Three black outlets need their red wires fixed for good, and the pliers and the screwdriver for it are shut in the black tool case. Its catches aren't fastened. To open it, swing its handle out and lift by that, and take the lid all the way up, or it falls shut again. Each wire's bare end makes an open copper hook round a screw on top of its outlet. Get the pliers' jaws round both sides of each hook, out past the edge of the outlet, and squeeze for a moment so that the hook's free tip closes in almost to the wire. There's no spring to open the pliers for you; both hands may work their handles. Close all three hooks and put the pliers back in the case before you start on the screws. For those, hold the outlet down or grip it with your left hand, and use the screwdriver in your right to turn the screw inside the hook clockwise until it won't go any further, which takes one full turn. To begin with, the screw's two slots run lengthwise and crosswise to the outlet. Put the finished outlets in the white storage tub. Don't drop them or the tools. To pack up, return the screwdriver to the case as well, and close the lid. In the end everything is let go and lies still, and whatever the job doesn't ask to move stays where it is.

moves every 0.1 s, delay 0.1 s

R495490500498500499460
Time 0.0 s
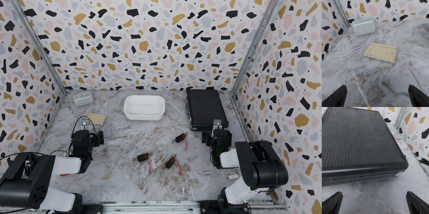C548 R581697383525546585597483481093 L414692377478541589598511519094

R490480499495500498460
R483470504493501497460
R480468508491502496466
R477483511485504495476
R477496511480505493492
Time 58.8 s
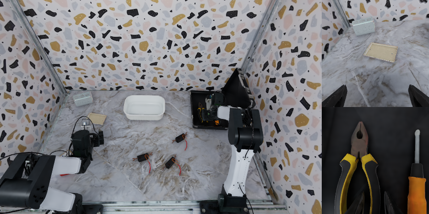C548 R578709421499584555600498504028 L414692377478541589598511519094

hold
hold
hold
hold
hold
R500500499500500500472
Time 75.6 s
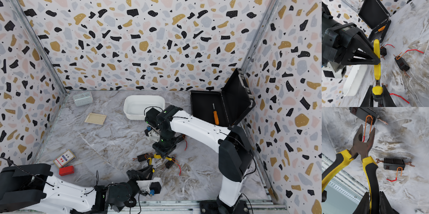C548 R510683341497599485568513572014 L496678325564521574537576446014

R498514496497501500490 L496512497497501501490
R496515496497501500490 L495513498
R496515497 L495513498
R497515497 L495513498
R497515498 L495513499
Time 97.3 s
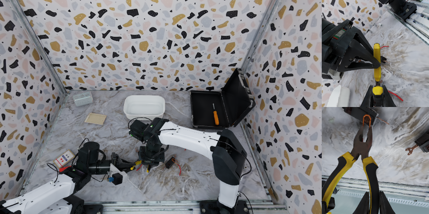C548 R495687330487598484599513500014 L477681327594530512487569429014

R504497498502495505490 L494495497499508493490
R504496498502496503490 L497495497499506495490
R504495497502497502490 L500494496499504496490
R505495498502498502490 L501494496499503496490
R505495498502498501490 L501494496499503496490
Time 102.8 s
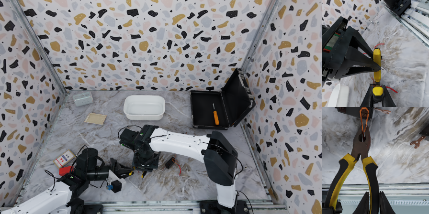C548 R491690326497599488600502491014 L476685323592534517486572432014

R494500504501506500490 L502500505503496503490
R494500504501506500490 L501500505503497502490
R494500504501507500490 L501500505503497502490
R494500504501507500490 L501500505503497502490
R494500504501507501490 L501500505503497502490
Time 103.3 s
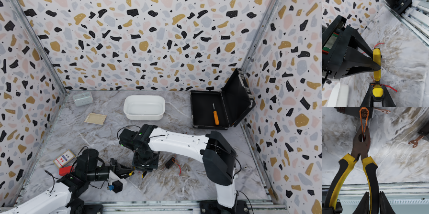C548 R491690326498599489600501491014 L476685323592535518486572432014

R494500504501506501490 L501500505502498502490
R494500504501506501490 L501499505502498502490
R494500504501506501490 L501499505502498501490
R494500504501506501490 L501498505503498501490
R494500504501505502490 L501498505503498501490
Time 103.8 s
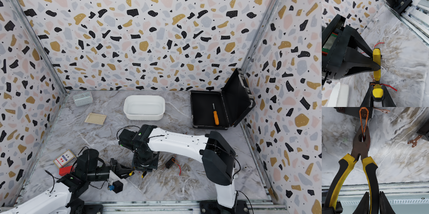C548 R491690326499599489600500490014 L476685323592535518485572433014

R494500504501505502490 L501498505503498501490
R494500504501505502490 L501498505503498501490
R494500504501505502490 L501498504503498501490
R494500504501505502490 L501498504503498501490
R497500505501501505490 L498498506502501498490
R501501505502497508490 L495499507501505495490
R504502505502494511490 L494498507501509492490
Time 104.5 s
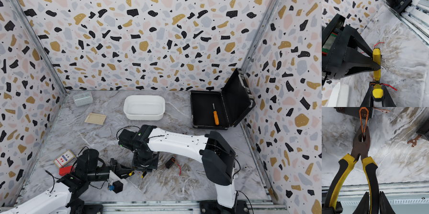C548 R491691326498599489599501489014 L475686324592535516484572433014

R507499505503491512490 L495494506501510489490
R507495505503489512490 L496490505502509488490
R507493506503488511490 L495490505501508490490
R505490505503490509490 L497486504501506492490
R504486505502493507490 L498483503502505493490
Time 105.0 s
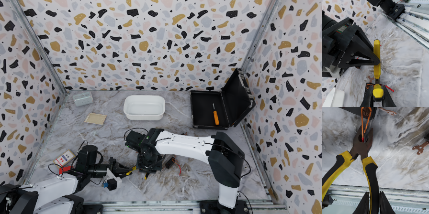C548 R493694326489599489599510498014 L473689325596528506484571432014

R504475504502494506490 L501473503502504494490
R504466504502495505490 L502463502502503495490
R510463504502492504490 L509460500502499495490
R516464504502490504490 L515462498502496495490
R523472504501487504490 L522470499502492496490
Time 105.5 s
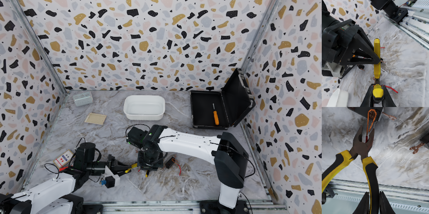C548 R495688327488599490599512502014 L474682325596527508486572432014

R527478506501484504490 L526476499502489496490
R530484508501480504490 L530482500503485496490
R533487509502477504490 L532486499503483496490
R534488510502475505490 L534487500505481496490
R535487511503474505490 L534487501506481496490
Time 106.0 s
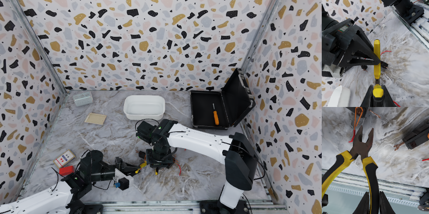C548 R505685328491598484598511516014 L486679323592530524497569428014

R535487511504474505490 L534488502507481496490
R535487512504474506490 L534486502509481496490
R535486512504475506490 L535485502509481497490
R534485511503474506490 L535486502509481498490
R533486511503475506490 L534487502509481499490
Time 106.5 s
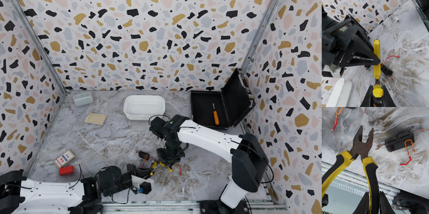C548 R517685332495598482591512540014 L499679322583529547515570430014

R532487510503475506490 L534488502509482499490
R532488508502475506490 L534489501508482500490
R531488507502475506490 L535489500508482500490
R531488506501475506490 L535489500507482500490
R530489505501475506490 L534490499506482501490
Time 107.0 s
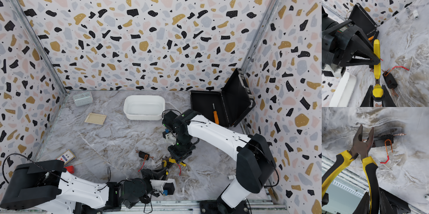C548 R529684337499598481578512561014 L514678323570527567532572438014

R529491505501475506490 L533492499506482502490
R527493504501475506490 L533494499505482502490
R525496503501476506490 L531496499505483502490
R521497502500478506490 L526497498505485503490
R516496501500480506490 L521497498505487503490
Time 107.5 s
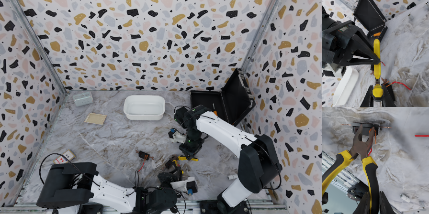C548 R539684341503598482562513577014 L528679324553526581544573447014

R509495498500485506490 L512496497505491503490
R507496497500487505490 L510497496505493503490
R507497496500488505490 L509498496504493503490
R508498497500489505490 L510499497504493503490
R507498497500489505490 L510499498504494504490
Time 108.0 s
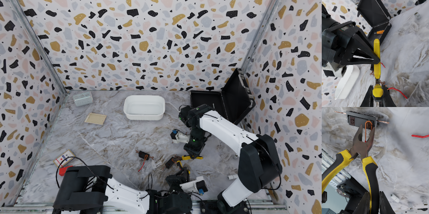C548 R543685342504598482554513583014 L533680324546525585549573452014

R506498497500489505490 L508498498504494504490
R505497497500489505490 L508498497504494504490
R506498497500489505490 L508499497504494504490
R504497497500491505490 L506498497504495504490
R502496496500492505490 L503498497504496504490
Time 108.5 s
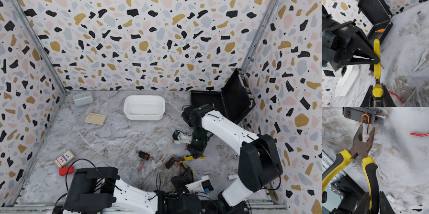C548 R545686343505598482549514586014 L536681324541525588552573455014

R500495496500493505490 L501497496504498504490
R500495495500494505490 L500497496504498503490
R500495495500494505490 L500497496504498503490
R499495495500494505490 L500497496504498503490
R499495496500494504490 L500497497504499503490
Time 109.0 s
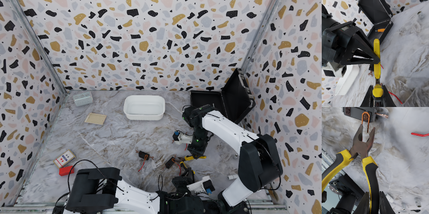C548 R545686343504598482546514587014 L537681323540525588552573456014

R499495496500496504490 L500497499503499503490
R499497496499496503490 L500498500502500503490
R499498496499497502490
R499499496498497501490
R500500496498498501490
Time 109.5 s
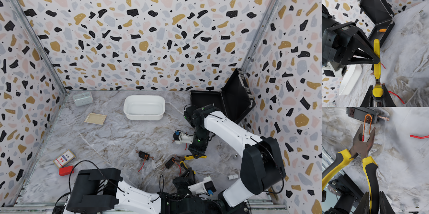C548 R545685343502599484545514588014 L537680323539523589550576459014

R500500496
R501500496
R501500497
R501500497
R501500497
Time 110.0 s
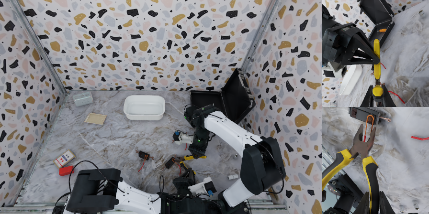C548 R545685343501599483543515589014 L537680323539523589550576459014

R501499497
R501499498
R501499498
R501499498
R501499498
R501500498
R501499498
R501499498 L499501501
L498501501
L498501501
L498501501
R500503498498500499490 L498504500499499499490
R500506497498500498490 L497507499
R500510497497500498490 L497510499499500498490
R500513497497500498490 L497513499
R499512498497500498490 L497513499
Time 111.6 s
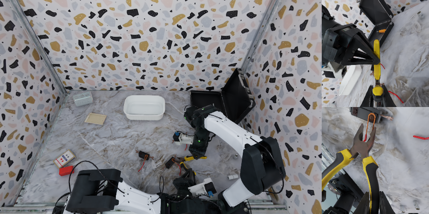C548 R545686342502598481543516589014 L537681322540523588550575457014

R499512499 L497513500
R499512499 L496514500499499499490
R498511499 L496513500
R498512500498498499490 L495514500
R498513500 L495515500
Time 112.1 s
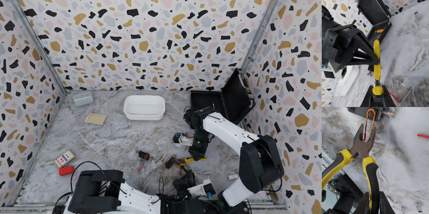C548 R545689341503598480543517589014 L537683322541524588551574456014

R498512500 L495514500
R498509501 L495511501
R498506501 L495509501
R498506501 L495508501
R498506501 L495508501
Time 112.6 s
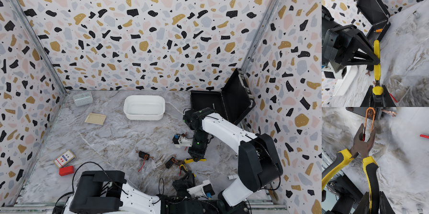C548 R545690341503598479543517589014 L537684322541524588551574456014

R498505501 L495508501
R498505501 L495507501
R499503501 L496505501
L496504501
L497503501
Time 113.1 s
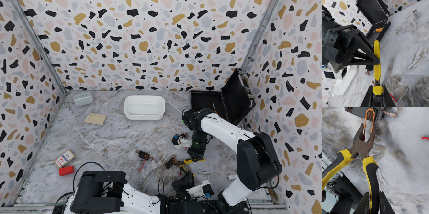C548 R545692341504598479542518589014 L537685322541524588552573456014

L497503501
L497503501
L497502501
L497502501
L498502500
